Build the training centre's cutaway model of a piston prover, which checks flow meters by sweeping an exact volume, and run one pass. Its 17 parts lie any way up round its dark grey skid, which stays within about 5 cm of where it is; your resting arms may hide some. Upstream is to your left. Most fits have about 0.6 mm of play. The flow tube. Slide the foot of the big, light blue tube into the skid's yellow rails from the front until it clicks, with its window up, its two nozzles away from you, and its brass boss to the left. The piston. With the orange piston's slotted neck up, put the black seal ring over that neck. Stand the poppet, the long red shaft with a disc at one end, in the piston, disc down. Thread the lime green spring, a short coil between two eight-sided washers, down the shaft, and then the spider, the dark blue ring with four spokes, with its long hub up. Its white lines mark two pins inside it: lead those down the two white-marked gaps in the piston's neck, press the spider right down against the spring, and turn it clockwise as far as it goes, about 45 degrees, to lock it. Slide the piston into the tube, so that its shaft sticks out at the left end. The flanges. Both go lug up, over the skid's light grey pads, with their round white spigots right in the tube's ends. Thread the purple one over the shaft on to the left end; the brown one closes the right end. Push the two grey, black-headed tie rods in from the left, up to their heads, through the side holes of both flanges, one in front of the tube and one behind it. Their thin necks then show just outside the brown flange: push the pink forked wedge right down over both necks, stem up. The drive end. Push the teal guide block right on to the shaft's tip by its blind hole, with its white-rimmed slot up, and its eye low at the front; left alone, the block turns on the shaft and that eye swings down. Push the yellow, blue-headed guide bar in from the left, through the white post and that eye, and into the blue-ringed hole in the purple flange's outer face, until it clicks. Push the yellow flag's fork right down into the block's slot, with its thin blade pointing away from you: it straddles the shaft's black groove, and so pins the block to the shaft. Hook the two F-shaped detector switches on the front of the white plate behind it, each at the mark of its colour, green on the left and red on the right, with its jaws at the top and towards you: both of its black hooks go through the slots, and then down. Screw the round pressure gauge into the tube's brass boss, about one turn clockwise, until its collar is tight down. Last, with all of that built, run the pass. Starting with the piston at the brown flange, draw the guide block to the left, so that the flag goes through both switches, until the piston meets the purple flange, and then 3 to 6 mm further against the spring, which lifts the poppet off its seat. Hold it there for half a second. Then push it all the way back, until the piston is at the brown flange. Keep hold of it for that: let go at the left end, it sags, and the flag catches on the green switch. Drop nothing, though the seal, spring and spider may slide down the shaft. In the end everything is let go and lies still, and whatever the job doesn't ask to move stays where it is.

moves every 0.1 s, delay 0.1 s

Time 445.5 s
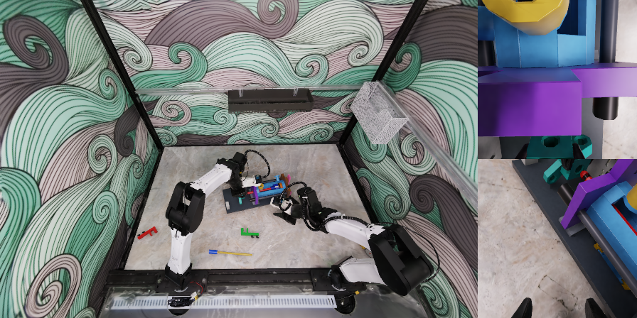C551 R536709347433564537534482592042 L500710368526596505518500402032

R496509487492497507500 L497501498
R496508487493497505500 L498501499
R497510488493497504500
R498511487493497503500
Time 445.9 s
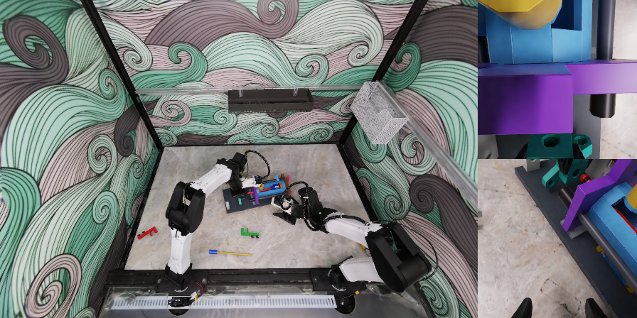C551 R536709347430562536534485593042 L499710367526597504518499402032

R499510489493498503500
R500506493495499502500
R500502497
hold
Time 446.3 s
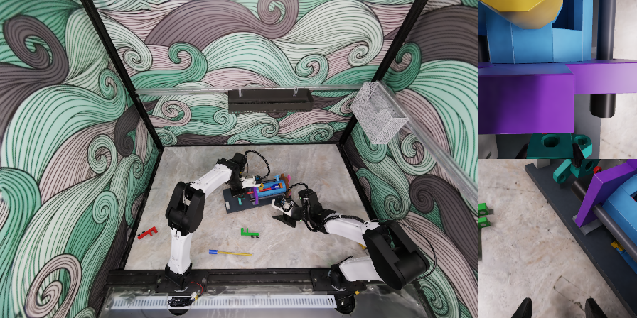C551 R535711344428562531533491594042 L499710367526597504518499402032

hold
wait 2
L502500501
L505500501
L506499503
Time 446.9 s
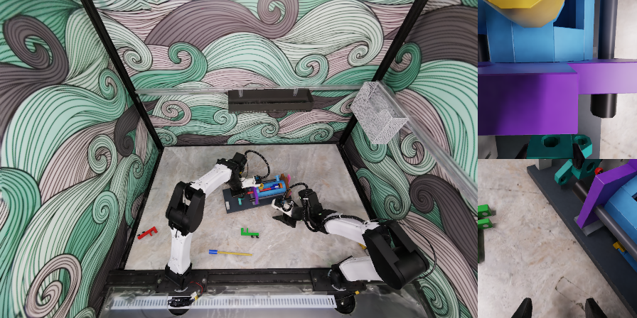C551 R535711344427561530532492594042 L499711367525597504519499402032

L507497505
L507495505
L507493505
L506493504
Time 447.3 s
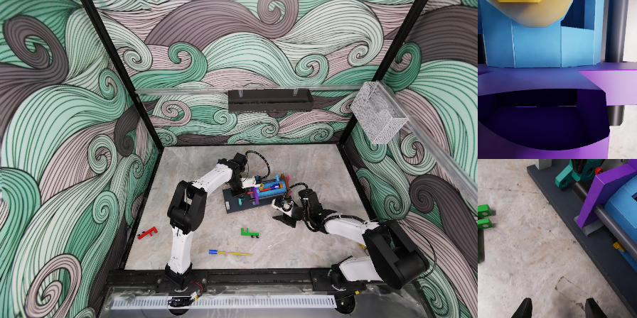C551 R535711344427562530532492594042 L499712368525597503520498402032

L506493504
L506493503
L506493503
L505494503
L503496503
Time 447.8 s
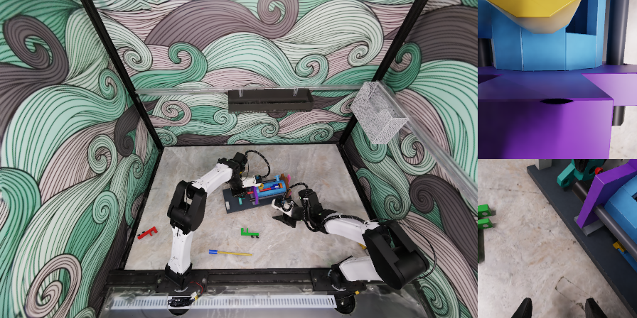C551 R535711344427562530532492594042 L500711369525597504520499402032

L502497501
hold
hold
hold
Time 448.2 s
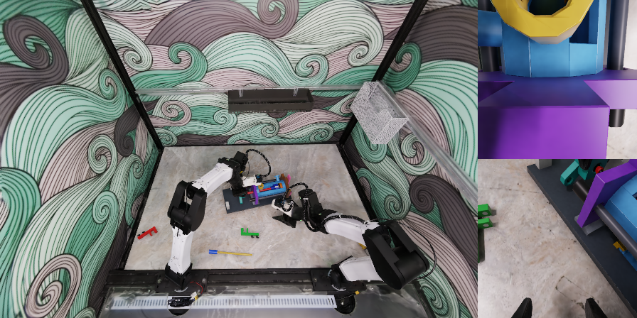C551 R535711344427562530533492594042 L500710369526597505519500402032

hold
L503500499
L505500499
L507500499
L507500500
L507501501500499501490
L507503501
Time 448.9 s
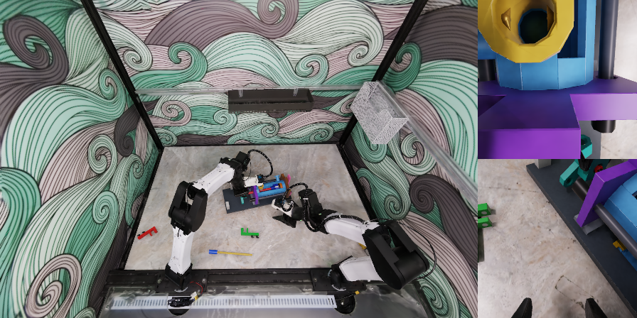C551 R535711344428562530533492594042 L502710369525597505519500402032

L508503501
L509502501
L506502501
L506502500
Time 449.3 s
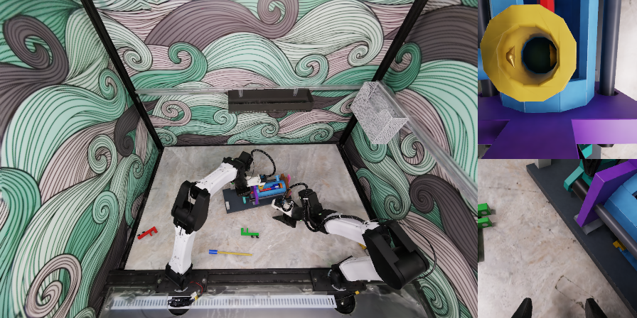C551 R535711344428562530533492594042 L505710369525597505519501402032

L507503500
L507502500
L507502501
L507502502
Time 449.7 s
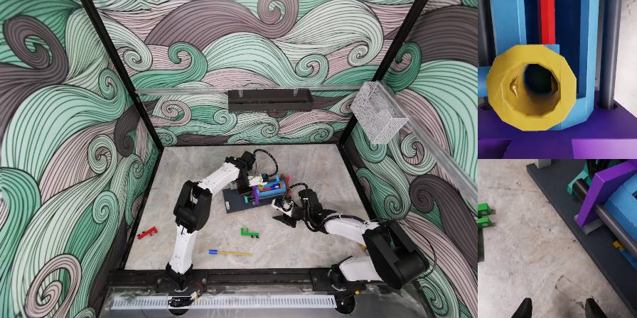C551 R535711344428562530533492594042 L507710370525597506520501402032

L504502502
L503503501
L502502500
L502502500
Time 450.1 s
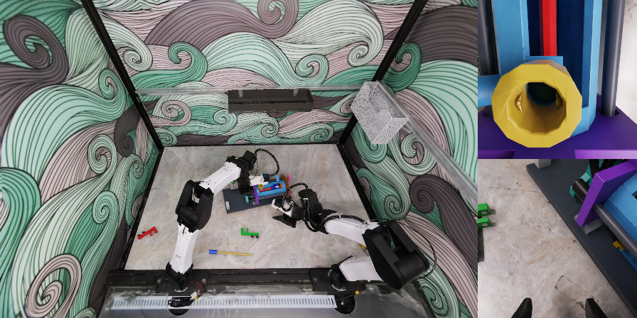C551 R535711344428562530533492594042 L508710370524597505520500402032

L502502500
L502502500
L502502501
L502502500
L502501501
L502501501
hold
L502501500
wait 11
L501500501500500499516
L501500501500500499516
L501500501500500499515
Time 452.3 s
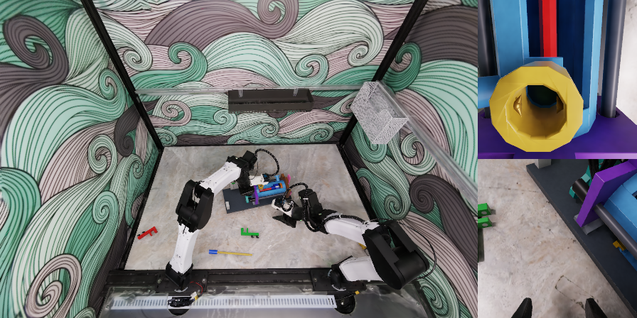C551 R535711344428562530533492594042 L509710370525597505520500402040

L496500498
L495500498
L495500498
L495500498
L496500498
L497500497
L497500497
L497500497
L497500497
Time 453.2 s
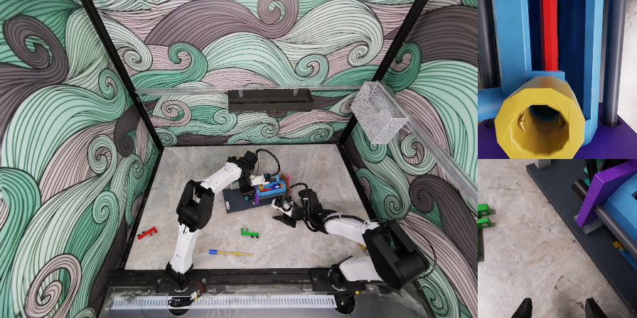C551 R535711344428562530533492594042 L510710370526597505520500402047

L498499497
L499499498
hold
hold
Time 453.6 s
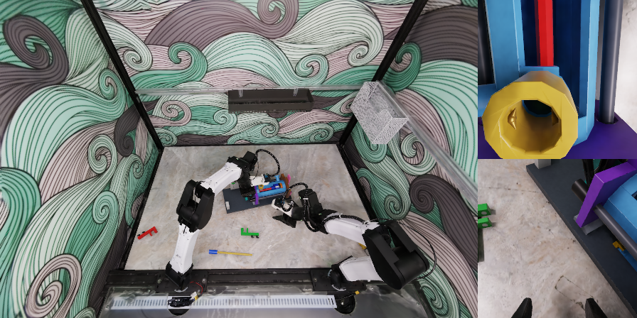C551 R535711344428562530533492594042 L509711370525597504520499402047

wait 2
L496487501
L491476501500499500500
L490464501
L489454503
L479458495502501498489
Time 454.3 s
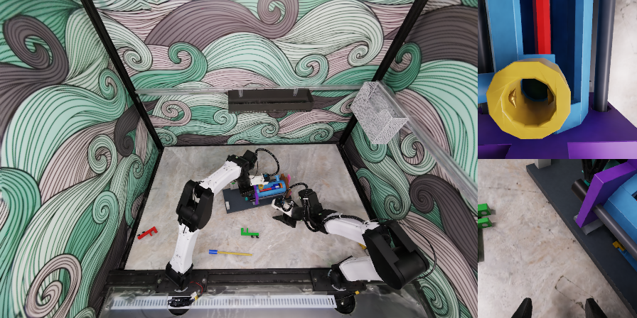C551 R535711344428562530533492594042 L508708369523597502520497402047

L469465486501503498489
L462474479499505498494
L461483476499507497500
L464489474498508497500
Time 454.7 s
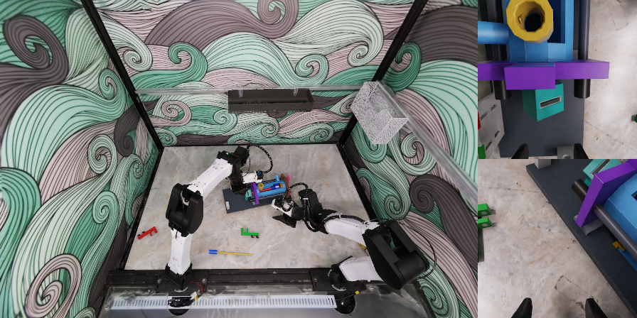C551 R535711344428562530533492594042 L498699365524597501520496402037

L466491472499508496500
L478490481500507496500
L479491479501507495500
L479493477501507495500
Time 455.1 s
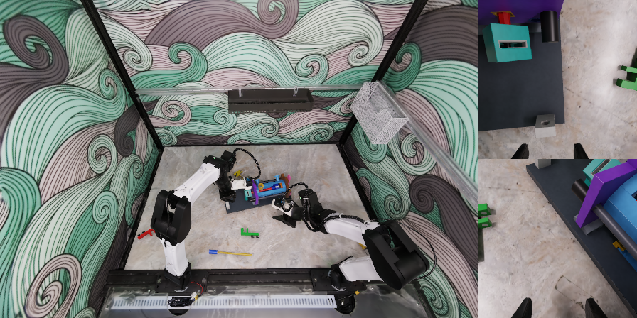C551 R535711344428562530533492594042 L488699356525597496515492402037

L473496470500507495500
L480493480502506495500
L482494479502507494500
L483498475501507493500
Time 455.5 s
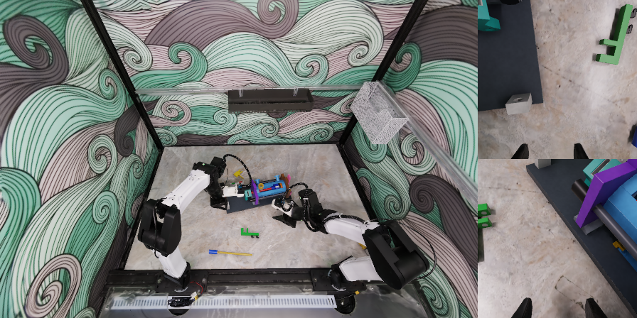C551 R535711344428562530533492594042 L479699347527596493511489401037

L478502468500507493500
L484499477501506494500
L487499477503506494500
L488502474502507493500
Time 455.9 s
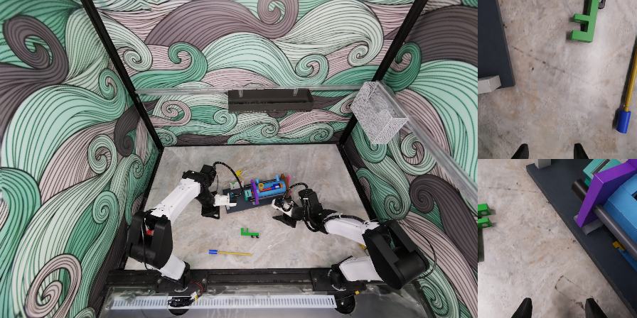C551 R535711344428562530533492594042 L473700337530595489507487401037

L484506465501506493500
L488502476502505494500
L491504476502506493500
L492507473502506492500
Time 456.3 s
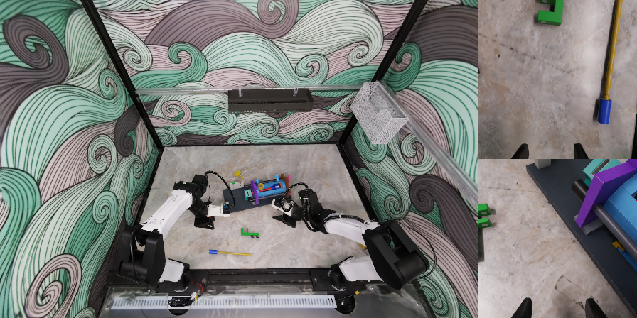C551 R535711344428562530533492594042 L467703327533593487503486401037

L490511466501506492500
L493506474502505493500
L496504480503505493500
L498505483502505494500
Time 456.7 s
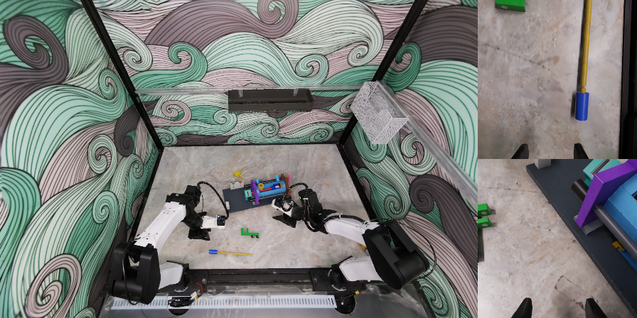C551 R535711344428562530533492594042 L464706317537592486499485401037

L498506482501504494500
L500505486502504495500
L500503489502503495500
L501502492502503496500
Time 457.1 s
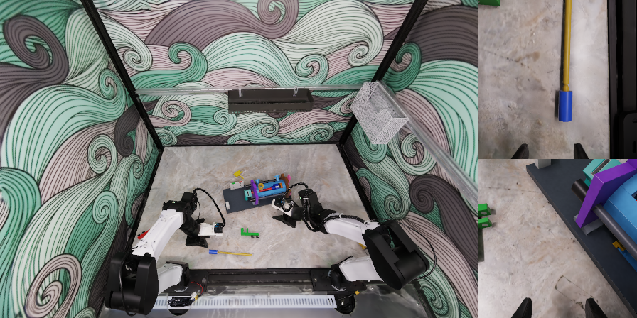C551 R535711344428562530533492594042 L462709311539591484496484401037

L500501493502502496500
L500501494502502496500
L500501493502501496500
L501502493501502496500
